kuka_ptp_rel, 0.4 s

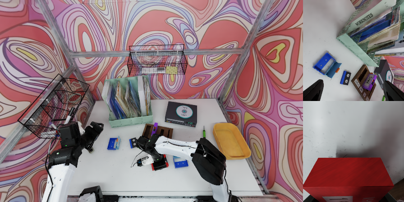R joints 59 115 83 -64 6 -45, 194 -12 42, 4 -12 -99, 97 24 1, 65. L joints 11 50 52 -41 14 -46, 279 318 242, 79 -10 -61, 45 -59 67, 89. Camera -89 3 843, 70 3 -71, 1 -100 -3

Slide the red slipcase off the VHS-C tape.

R: PTP_REL {A1 -8.21, A2 -10.74, A3 -13.96, A4 14.35, A5 -15.51, A6 -6.80}
R: GRIP(24.5)
L: PTP_REL {A1 0.16, A2 0.00, A3 0.00, A4 0.17, A5 0.00, A6 0.03}
L: GRIP(89.4)
